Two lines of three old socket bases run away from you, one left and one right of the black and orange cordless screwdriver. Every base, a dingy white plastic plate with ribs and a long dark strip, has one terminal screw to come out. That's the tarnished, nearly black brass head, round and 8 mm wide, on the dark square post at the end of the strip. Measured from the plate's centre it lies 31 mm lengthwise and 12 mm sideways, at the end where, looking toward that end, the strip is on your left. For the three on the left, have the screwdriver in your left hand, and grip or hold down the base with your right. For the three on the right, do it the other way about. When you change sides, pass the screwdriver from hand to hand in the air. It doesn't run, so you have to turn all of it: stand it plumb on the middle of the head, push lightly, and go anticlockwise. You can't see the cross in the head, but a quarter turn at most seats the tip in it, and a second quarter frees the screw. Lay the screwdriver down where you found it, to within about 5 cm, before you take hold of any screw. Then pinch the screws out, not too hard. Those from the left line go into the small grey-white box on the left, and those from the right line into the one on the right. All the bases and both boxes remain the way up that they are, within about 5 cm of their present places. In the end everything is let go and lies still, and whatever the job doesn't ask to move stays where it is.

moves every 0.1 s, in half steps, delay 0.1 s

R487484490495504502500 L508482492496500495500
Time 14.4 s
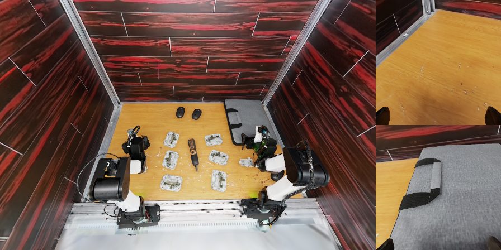C553 R594698384489529595599511508091 L421697372458539582589503545090

R475466478489506505500 L517462484491500491500
R452434460483512510500 L531424471487502481500
R439420446473520514500 L543388468485502476500
R437432436459526516500 L550392456476502469500
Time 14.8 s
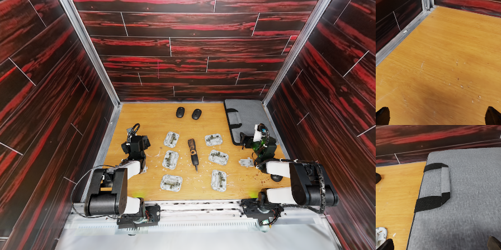C553 R585685379488529595599515508091 L424685369461544581590499544090

R447454429446534517500 L552420440462502464500
R458484420435540516500 L553458426450504461500
R462498414430544515500 L551474418445504459500
R467494410434546514486 L554472415446504456486
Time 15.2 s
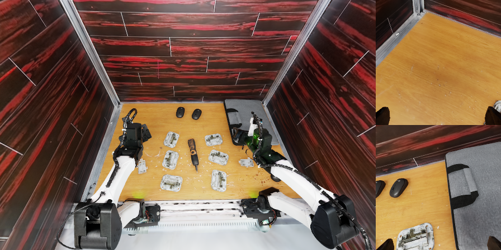C553 R569671370490546588596527497091 L432668365472559576590489542090

R469484411438548512486 L557460416449504455486
R472480412441548511493 L559454415452504456492
R472476412443546510500 L560454417452504456500
R471470410446546511500 L561458416449504455500
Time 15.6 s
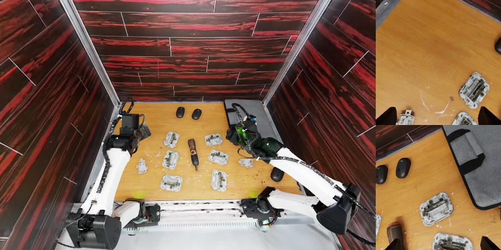C553 R556664359495568573591533475077 L440656357487575564587478543076

R470464408448546510500 L561456416449504455500
R469460409448544510500 L562452413450506456500
R468460407447542508500 L562448413450506456500
R479470417452538506500 L554458419456504460500
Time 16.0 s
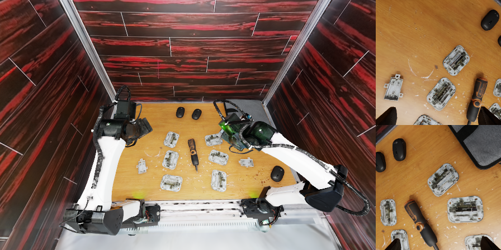C553 R544655348497583556582534454077 L447646350505587549583469546076

R488480424460532503500 L547468427461504467500
R510496443470522496500 L530490439471502478500
R520504461480514494500 L520498456478500486500
R524506474488508492500 L510502469486500493500
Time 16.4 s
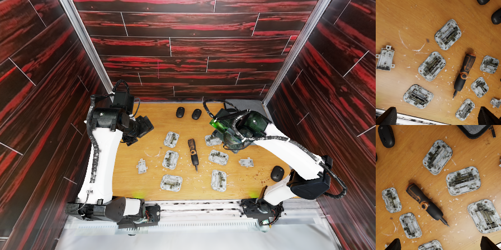C553 R540652341499590543575529440077 L452642344517591537580465549076

R517504484492504492500 L506498480491500495500
R514502487495502493500 L505496487
R510502489496502495500 L504494489
R508500492 L503494492
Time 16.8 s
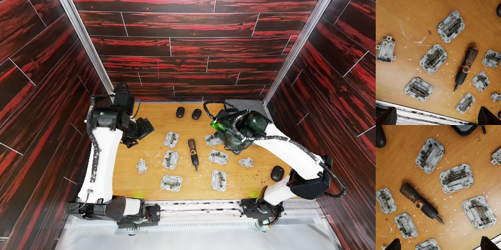C553 R542652339502591541574526438077 L453642342518592534579466550076

R505498496 L502496495
hold
hold
hold
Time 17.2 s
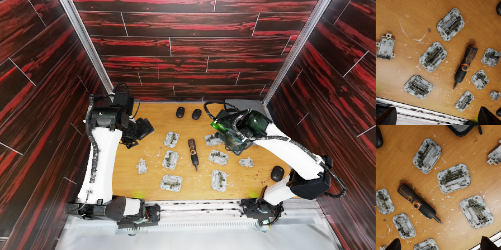C553 R542652339502591541574526437077 L453642341519592533579466551076

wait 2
R488512503497492497500
R480522504494484496500
R464542507489472494500
R450556511486460493500
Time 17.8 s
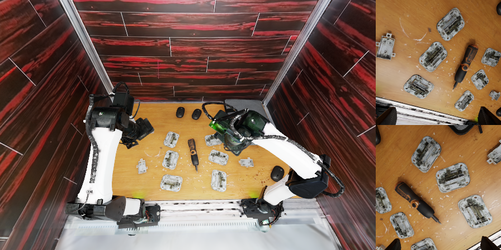C553 R541654339502592538577523440077 L453642341519592533579466551076

R442570512481452491500
R437574515481448491500
R437574515480446494500
R437572515480446494500
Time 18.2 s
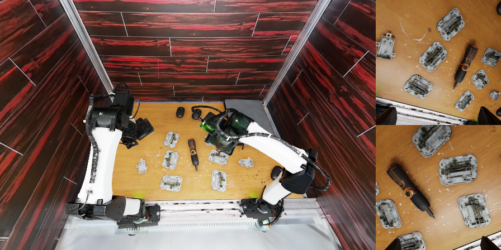C553 R532665339500596528590513458077 L453642341519592533579466551076

R439570516480446494500
R439570516480446494500
R437566517481446495500
R436558519482446499500
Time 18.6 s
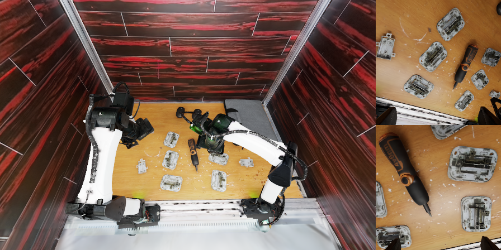C553 R523677340501599516598503481077 L453642341519592533579466551076

R438558519482448499500
R442560517482450499500
R462544512487462501500
R474542509490472502500
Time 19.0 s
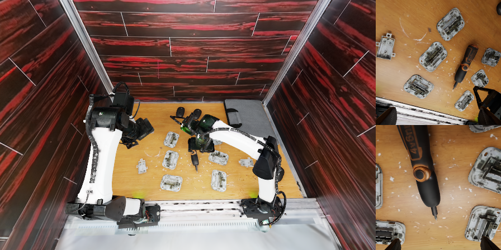C553 R514687343500600507600500503077 L453642341519592533579466551076

R481538506492478501500
R482544508494482501500
R484548509494484501500
R489538509496488502500
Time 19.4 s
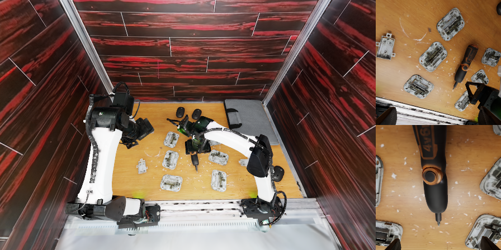C553 R512692343500600503599499512077 L453642341519592533579466551076

R494532507496492502500
R498532505496494500500
R502534504495494498500
R501536502495496498500
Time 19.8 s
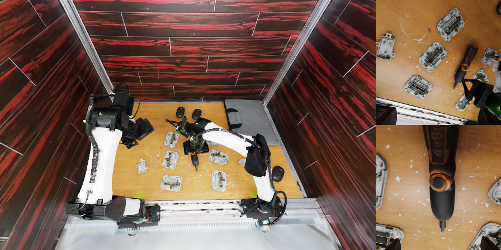C553 R510695344499600503599501516077 L453642341519592533579465551076

R503536501
R503534503497496499500
R503530503
R503524503
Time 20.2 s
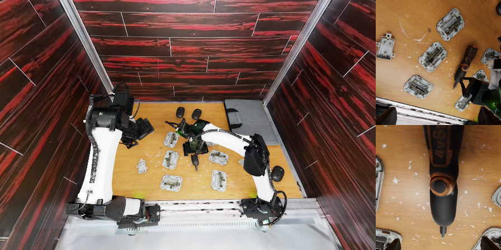C553 R510698344499600503599500517077 L453642341519592533579465551076

R503518503
R505518502
R508518503
R508518503
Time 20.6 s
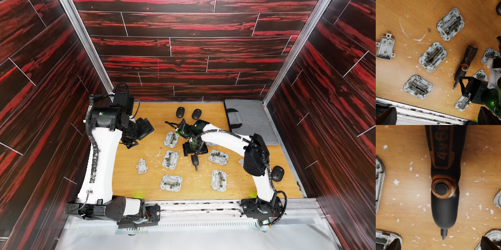C553 R510698344498600503599501517077 L453642341519592533579465551076

R506514499
R503508501
hold
hold
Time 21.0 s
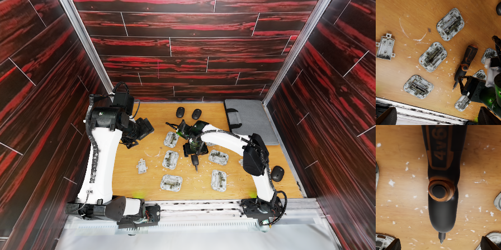C553 R510700344499600502598500518077 L453642341519592533579465551076

hold
hold
R503526503500502500489
R506548504500504500490
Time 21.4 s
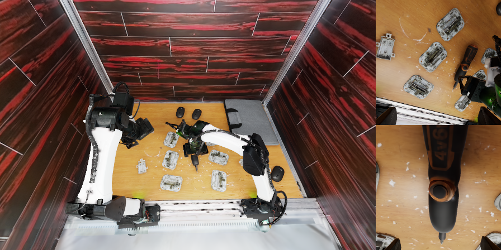C553 R510701344499600502598501518072 L453642341519592533579465551076

R507554506500504500495
R499548507
R491536509
R491532509
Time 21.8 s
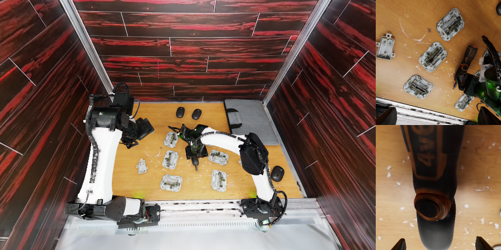C553 R512710344501600501599499517067 L453642341519592533579465551076

R492528506
R493524505
R495520504
R495512504
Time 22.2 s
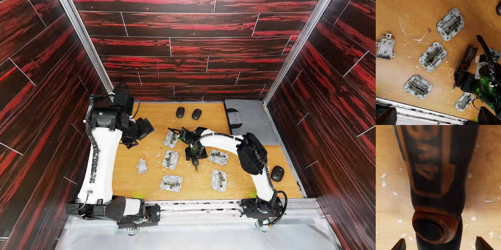C553 R512714344500600501599500517067 L453642341519592533579465551076

R497512503
R497514503
R500518500
R500514500
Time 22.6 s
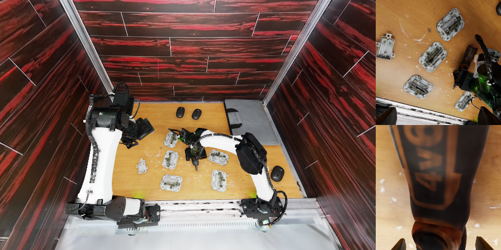C553 R512716345499600502599500516067 L453642341519592533579465551076

R500508500
hold
hold
hold
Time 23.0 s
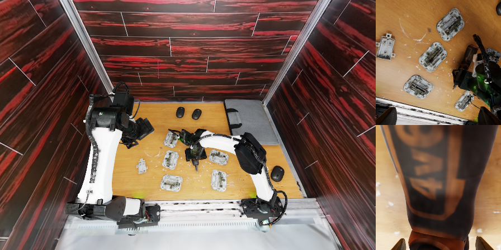C553 R511717345499600502599501516067 L453642341519592533579465551076

hold
R500500500499500498460
R500500500499500498460
R500500500499500498460
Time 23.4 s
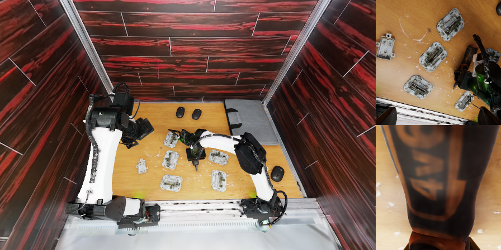C553 R511717345498600502599501516041 L453642341519592533579465551076

R503500501499500498461
R503500501499500498461
R503500501499500498461
hold
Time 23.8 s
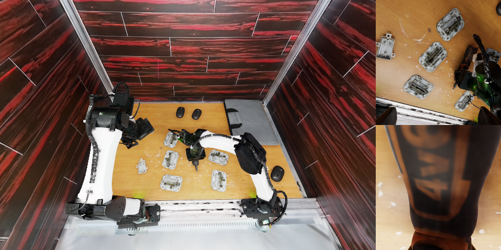C553 R511717345499600502599501516041 L453642341519592533579465551076

hold
hold
hold
R503474501506496499490
R503446501513492501490
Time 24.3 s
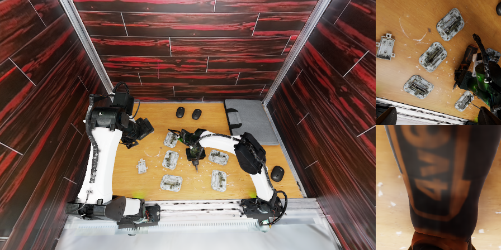C553 R511717345499600502599501517041 L453642341519592533579465551076

R502426504521488504490
R501406508529484507490
R495400513542480512490
R484396522552474519490
